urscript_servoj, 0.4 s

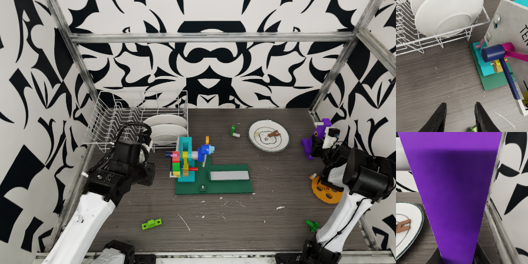R joints -28 124 50 63 -28 -4, 487 -479 88, 99 0 -16, 0 -100 0, 26. L joints -15 55 55 -48 -1 0, 262 233 212, 62 -17 -77, -26 -97 0, 33. Camera -125 73 887, 63 -2 -78, -1 -100 1
servoj([-0.4914, 2.1620, 0.8730, 1.1068, -0.4903, -0.0703]) # right
rq_move(183) # right
servoj([-0.2531, 0.9661, 0.9671, -0.8426, -0.0184, 0.0001]) # left
rq_move(162) # left

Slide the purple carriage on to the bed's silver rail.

servoj([-0.4908, 1.9925, 0.8827, 0.8864, -0.4901, -0.0731]) # right
rq_move(224) # right
rq_move(161) # left
